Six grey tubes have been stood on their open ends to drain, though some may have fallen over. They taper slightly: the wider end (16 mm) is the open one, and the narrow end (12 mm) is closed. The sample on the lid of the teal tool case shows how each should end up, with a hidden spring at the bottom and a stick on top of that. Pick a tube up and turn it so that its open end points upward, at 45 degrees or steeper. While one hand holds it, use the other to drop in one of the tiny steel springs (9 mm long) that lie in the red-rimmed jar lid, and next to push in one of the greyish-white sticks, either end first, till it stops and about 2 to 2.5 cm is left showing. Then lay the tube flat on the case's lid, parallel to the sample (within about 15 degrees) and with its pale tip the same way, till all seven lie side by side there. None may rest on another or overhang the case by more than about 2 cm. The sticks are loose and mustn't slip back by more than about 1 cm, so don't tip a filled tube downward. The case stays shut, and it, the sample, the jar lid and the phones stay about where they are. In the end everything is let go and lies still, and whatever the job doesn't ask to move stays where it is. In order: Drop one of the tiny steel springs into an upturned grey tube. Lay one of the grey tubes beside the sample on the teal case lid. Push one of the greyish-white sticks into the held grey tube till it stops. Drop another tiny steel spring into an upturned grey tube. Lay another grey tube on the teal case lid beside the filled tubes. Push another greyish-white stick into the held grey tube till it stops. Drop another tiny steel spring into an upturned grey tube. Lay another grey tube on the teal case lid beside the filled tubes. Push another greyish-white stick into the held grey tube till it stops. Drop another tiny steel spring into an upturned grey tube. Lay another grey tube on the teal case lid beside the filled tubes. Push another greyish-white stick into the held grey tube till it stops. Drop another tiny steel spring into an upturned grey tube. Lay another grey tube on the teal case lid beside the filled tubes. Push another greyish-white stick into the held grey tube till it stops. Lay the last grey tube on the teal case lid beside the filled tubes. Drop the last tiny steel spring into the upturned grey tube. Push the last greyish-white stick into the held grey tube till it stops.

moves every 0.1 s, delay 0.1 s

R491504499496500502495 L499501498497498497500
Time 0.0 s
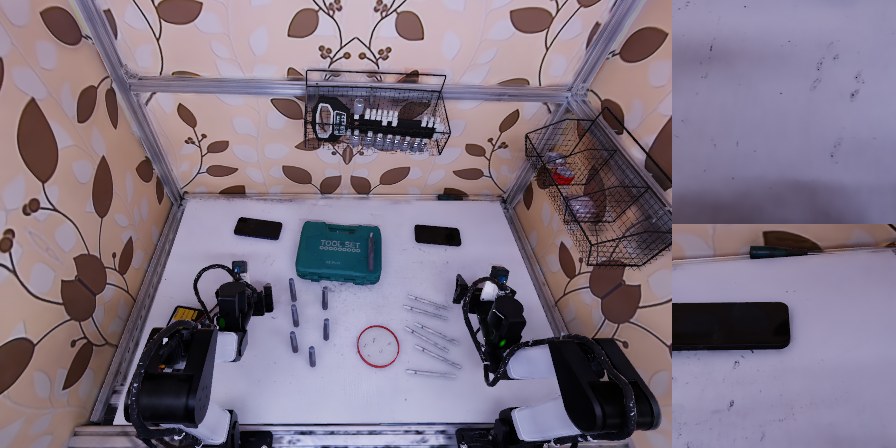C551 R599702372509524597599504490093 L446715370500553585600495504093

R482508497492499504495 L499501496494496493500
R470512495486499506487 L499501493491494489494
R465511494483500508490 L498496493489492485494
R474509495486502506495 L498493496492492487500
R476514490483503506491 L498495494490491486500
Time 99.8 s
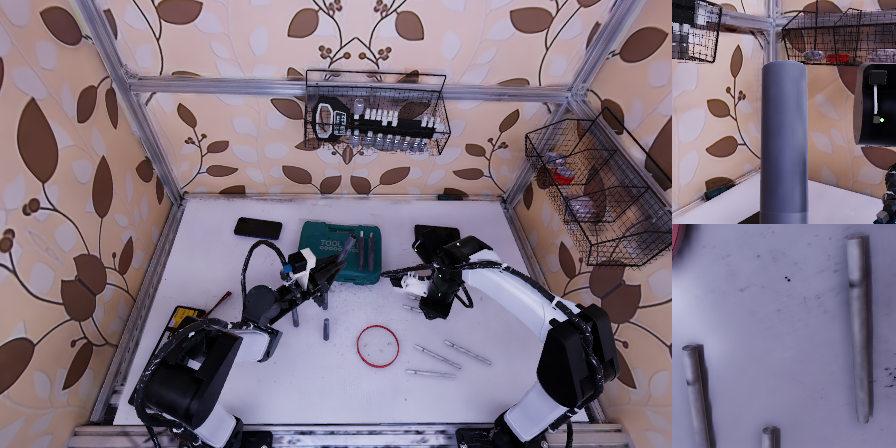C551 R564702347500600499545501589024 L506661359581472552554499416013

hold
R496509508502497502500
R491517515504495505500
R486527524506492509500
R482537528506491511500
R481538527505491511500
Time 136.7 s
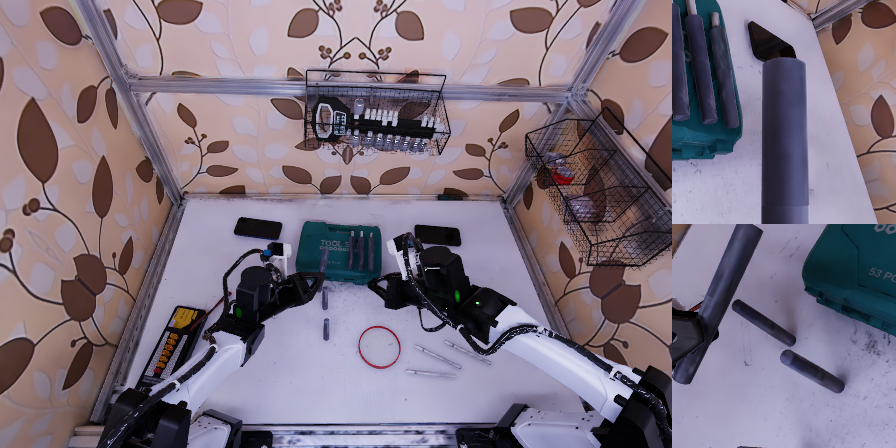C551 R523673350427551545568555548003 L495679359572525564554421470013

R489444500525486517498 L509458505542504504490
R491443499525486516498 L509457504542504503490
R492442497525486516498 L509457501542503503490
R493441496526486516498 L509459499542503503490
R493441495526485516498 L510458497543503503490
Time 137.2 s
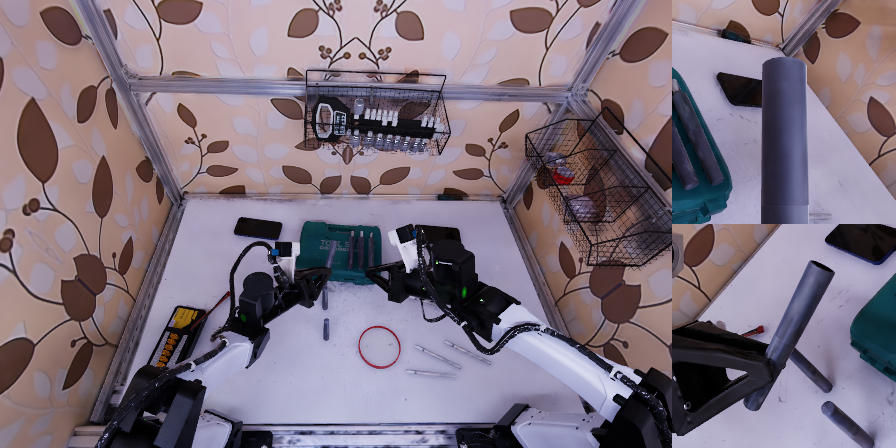C551 R521663352416535543555553565003 L499675360575509565556440443013

R494442494526485516498 L509458496543503502490
R495444493526485516498 L509458493543503502490
R495445493526486515498 L508458491543503501490
R495449492525486514498 L508459489541503501490
R496456492521489512498 L505462488535502500490
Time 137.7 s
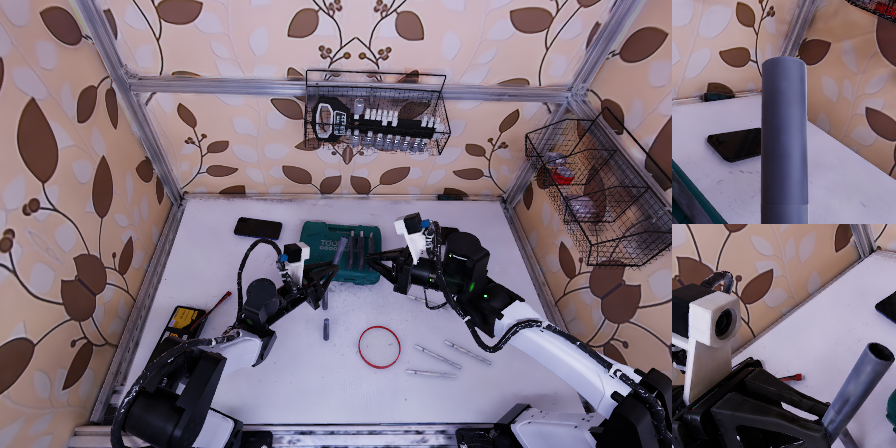C551 R519653353409517537541546579003 L502671361578495563557465426013

R495463496517491510498 L504465487530502499490
R494468498515494508498 L502468488525502499490
R494471501513495507498 L502473489521502499490
R495469502512496507498 L502476490519502499490
R496466502513496507498 L502477490518502498490
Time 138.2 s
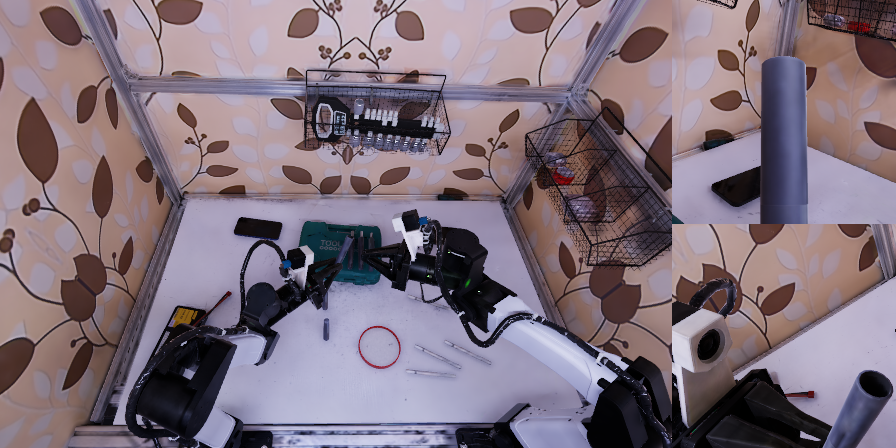C551 R517651354406511531533542585003 L504667360580483558556484419013

R496466503513497507498 L502478491517502498490
R497468503513497507498 L502477490517501498490
R498469500512497507498 L501477491515501498490
R499469498512497507498 L501478491513501498490
R500468496512497507498 L500480493512501498490
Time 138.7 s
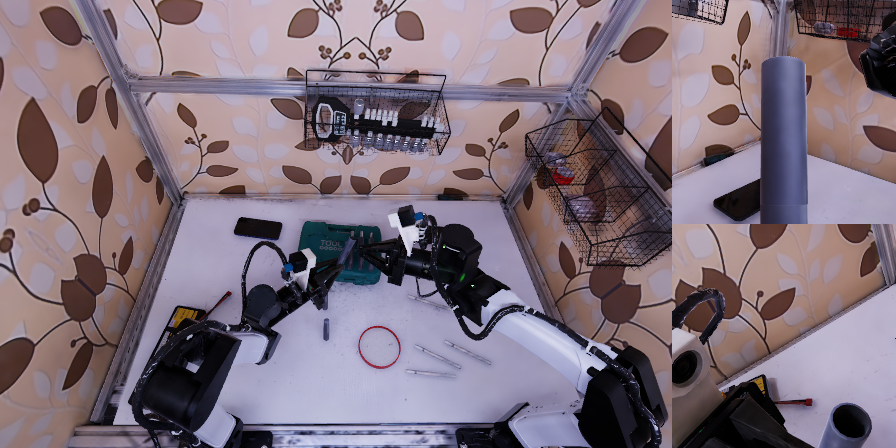C551 R515651357405510530531541586003 L505666360580480556555492417013

R500468496511498507498 L500480493511501497490
R500469496511498506498 L499480493511501497490
R500469496511498506498 L499481493510501497490
R501471496510498506498 L499483494509501498490
R501478496508498505498 L500486495507500498490
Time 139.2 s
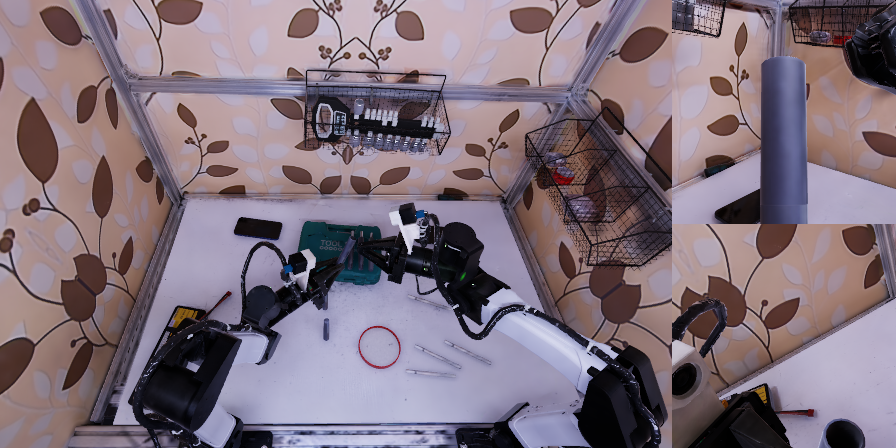C551 R515647357405506530529538588003 L505664359581477554555496417013

R502486496505499503498 L500490497505500499490
R502491497503500502498 L500493498503500499490
R502494498 L499495500
R501496498 L499497501
L499498501
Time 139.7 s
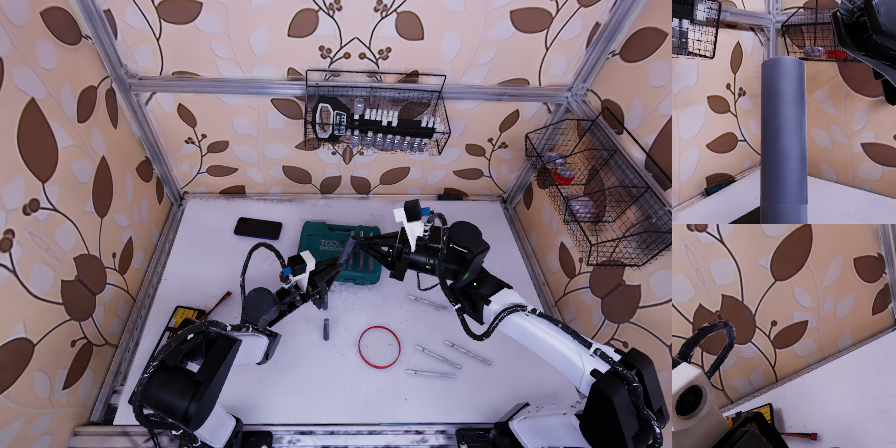C551 R515643356404500528527534590003 L505662358581473553554499416013

R500502500 L499498501
R500503501 L500498500
R500503501 L500498500
R500503501 L500498500
R500503500
R500503500
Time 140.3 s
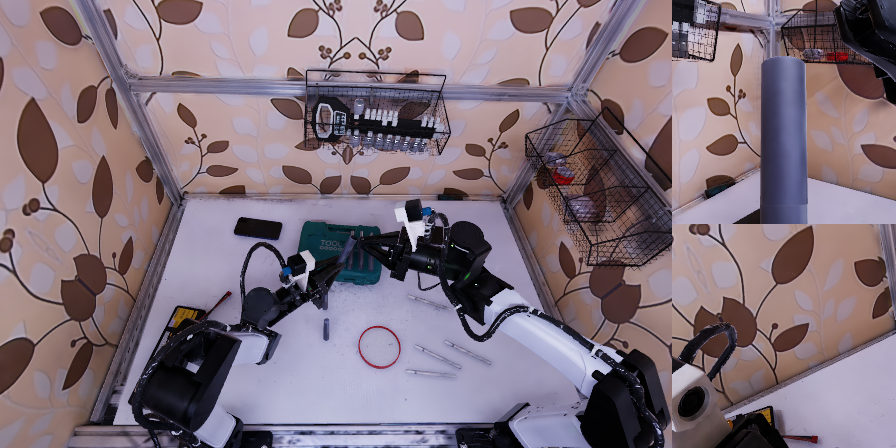C551 R515642356404500528527533590003 L505661358581473552554500416013

R500503500
R499503500
R499503500
R500503500
R500503500
R500502500
R500502500
hold
